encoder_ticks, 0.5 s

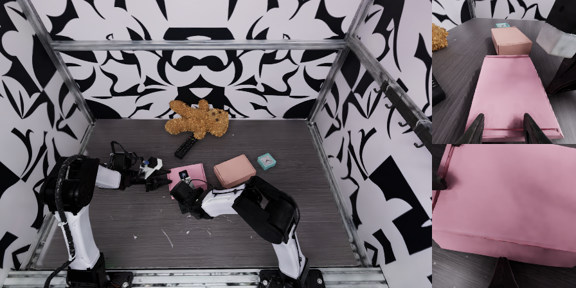R joints 56 115 62 -4 21 27, 303 39 18, 58 22 -79, 38 -93 2, 0. L joints -4 117 50 20 67 47, 376 128 54, 20 -93 -31, -98 -21 -1, 45. Camera -120 -52 878, 63 -2 -78, -1 -100 1
2689,3355,2754,2005,2288,2358,0,2004,3384,2621,2276,2805,2582,45

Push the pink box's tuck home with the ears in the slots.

2682,3372,2773,2043,2292,2341,0,2002,3387,2614,2260,2793,2585,45
